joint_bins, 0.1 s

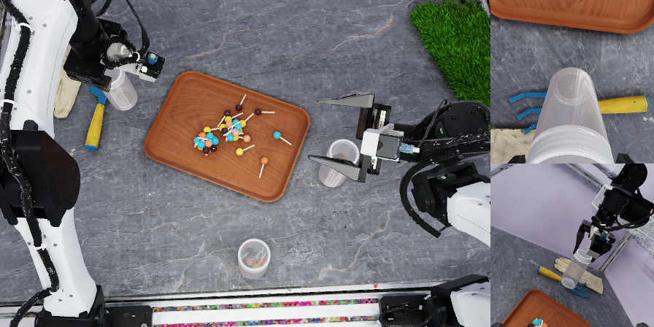R joints 15 76 29 54 -67 -25, 260 -79 254, 16 99 5, 85 -16 50, 81. L joints -5 123 124 -86 1 103, 427 266 167, 9 -2 -100, -95 31 -9, 55. Camera -17 46 864, 35 -2 -94, -4 -100 1

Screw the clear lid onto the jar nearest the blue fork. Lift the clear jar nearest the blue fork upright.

128 128 128 128 128 128 222 128 130 128 128 127 128 37
